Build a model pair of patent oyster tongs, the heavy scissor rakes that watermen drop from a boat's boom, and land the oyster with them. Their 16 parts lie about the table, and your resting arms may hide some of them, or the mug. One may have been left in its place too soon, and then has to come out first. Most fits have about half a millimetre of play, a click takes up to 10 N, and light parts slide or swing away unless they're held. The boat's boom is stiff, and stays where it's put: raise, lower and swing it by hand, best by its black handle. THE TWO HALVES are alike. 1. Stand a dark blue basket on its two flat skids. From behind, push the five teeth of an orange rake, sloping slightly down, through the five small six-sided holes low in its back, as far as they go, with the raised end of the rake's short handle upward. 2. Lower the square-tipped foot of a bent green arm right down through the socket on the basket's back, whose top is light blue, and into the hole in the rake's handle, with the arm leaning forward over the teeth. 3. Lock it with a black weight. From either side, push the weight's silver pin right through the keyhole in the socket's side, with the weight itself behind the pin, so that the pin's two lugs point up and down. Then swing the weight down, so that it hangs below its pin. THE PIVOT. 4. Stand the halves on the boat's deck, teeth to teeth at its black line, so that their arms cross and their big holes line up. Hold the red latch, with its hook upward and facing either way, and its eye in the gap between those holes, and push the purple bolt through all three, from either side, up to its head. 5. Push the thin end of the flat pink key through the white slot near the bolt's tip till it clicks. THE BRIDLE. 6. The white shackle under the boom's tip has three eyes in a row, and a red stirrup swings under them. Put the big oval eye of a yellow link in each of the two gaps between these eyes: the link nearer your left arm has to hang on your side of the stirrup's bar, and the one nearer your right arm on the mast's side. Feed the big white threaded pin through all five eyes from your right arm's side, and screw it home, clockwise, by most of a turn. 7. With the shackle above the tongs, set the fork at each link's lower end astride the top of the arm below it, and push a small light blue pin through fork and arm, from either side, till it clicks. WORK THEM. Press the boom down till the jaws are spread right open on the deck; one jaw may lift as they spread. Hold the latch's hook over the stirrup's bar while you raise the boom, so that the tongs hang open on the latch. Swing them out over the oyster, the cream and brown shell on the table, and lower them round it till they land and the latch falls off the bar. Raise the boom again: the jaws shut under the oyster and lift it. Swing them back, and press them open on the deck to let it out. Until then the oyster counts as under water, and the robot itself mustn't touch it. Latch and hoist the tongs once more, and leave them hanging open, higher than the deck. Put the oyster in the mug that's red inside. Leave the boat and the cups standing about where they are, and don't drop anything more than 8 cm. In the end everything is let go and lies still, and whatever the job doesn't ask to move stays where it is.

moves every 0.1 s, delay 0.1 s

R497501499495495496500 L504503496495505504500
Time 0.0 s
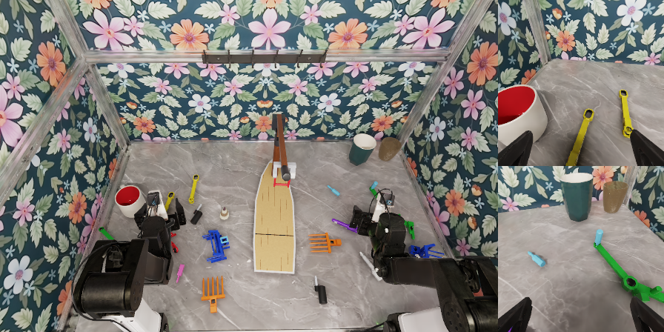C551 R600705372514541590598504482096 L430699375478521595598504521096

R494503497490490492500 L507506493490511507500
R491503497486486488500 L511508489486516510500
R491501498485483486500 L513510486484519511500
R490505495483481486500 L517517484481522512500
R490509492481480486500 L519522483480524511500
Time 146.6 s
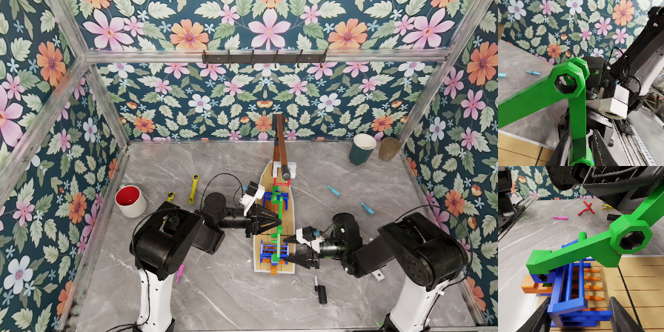C551 R527711340404527506506501600055 L524688353600499496496451413024

L501496501
L500497501
hold
L486499501497500501500
L471500502494499502500
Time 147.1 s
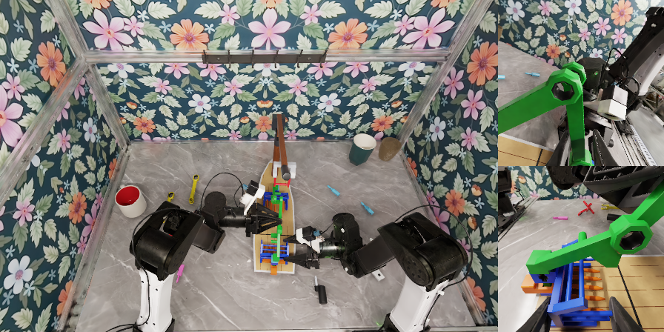C551 R527711340404527506506501600055 L524687353600499495495452412024

L464500501492499503500
L461499499491499503500
L469498499493498503500
L474500500494495503500
L474507507495488504500
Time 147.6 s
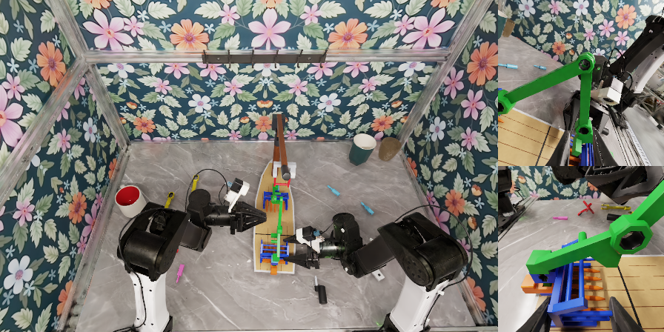C551 R527711340404527506506501600055 L512688355600502498500446416024

L471511513497482506500
L468515519499477508500
L467516523500474511500
L465518523500474513500
L464521521500474515500
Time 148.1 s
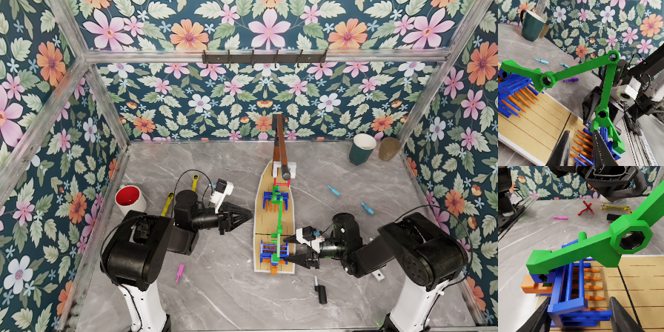C551 R527711340404527506506501600055 L502691360598508516518443420024

L462525519499475518500
L461527517498476520500
L460528514497478522511
L459529511496479523511
L458530508495480524517
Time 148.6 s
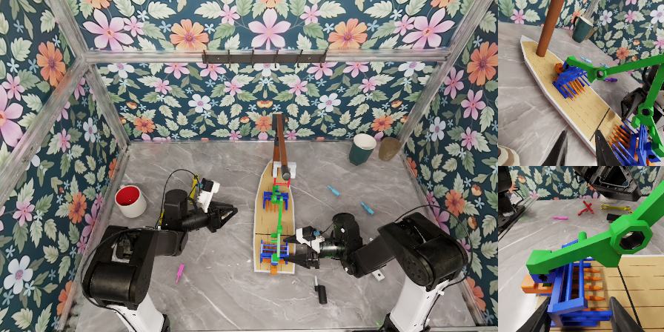C551 R527711340404527506506501600055 L488697368585528546553452431031

L457529507495482525512
L457527505494484527507
L456524505494485528500
L457521504494487528500
L456520502494488528500
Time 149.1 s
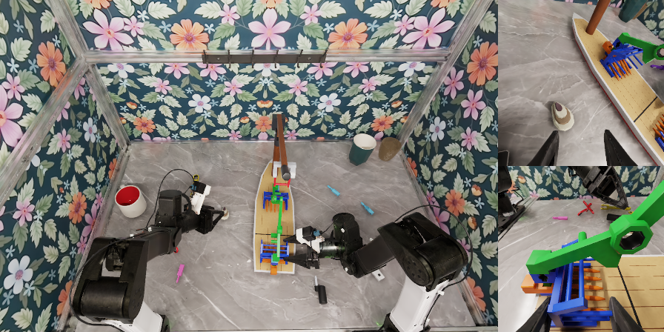C551 R527711340404527506506501600055 L474706371563553557577467446045

L467515499495492521500
L469513497494494520500
L471509497495495519500
L471506499495495518500
L477504498497496514500
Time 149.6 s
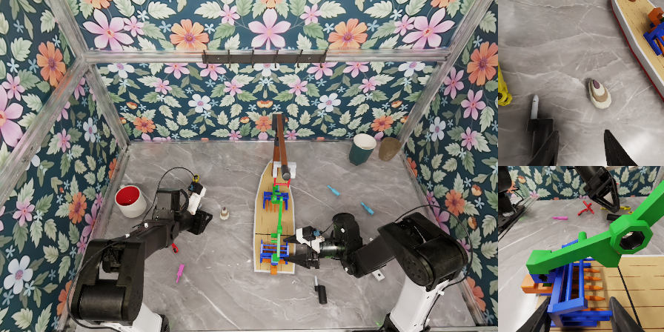C551 R527711340404527506506501600055 L465712371545569557587482454045

L480504497496497513500
L482503497496497512500
L482502498497497511500
L483502498497497510500
L484504497496498510500
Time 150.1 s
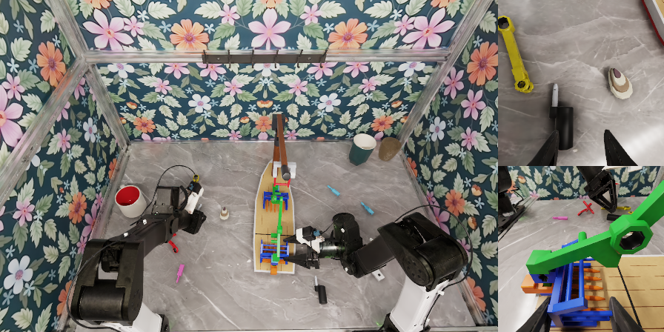C551 R527711340404527506506501600055 L459714371532577555590493457045

L483503498496498509500
L484503498497498508500
L487504497497498506500
L491505496497498505500
L493504497498498504500
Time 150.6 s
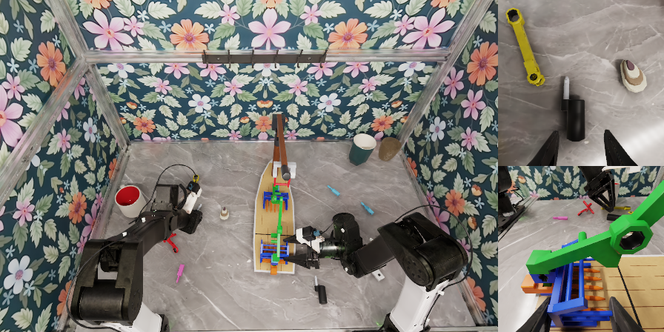C551 R527711340404527506506501600055 L455714371526580553590499457045

L494502498499498503500
L495502499
L496502499
L497501499
L498501499
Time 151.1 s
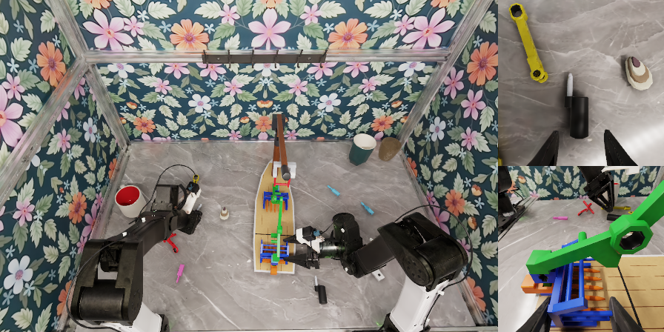C551 R527711340404527506506501600055 L454715371523582553591501459045

L498501499
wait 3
L501506503
L502511505
L502513507500500501500
L503512508
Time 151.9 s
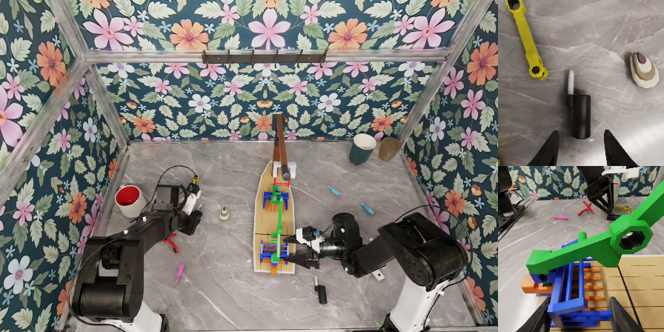C551 R527711340404527506506501600055 L454716371522583552591501459045

L503509508
L503507509503500500500
L504505508503500500500
L504506507
L505506506
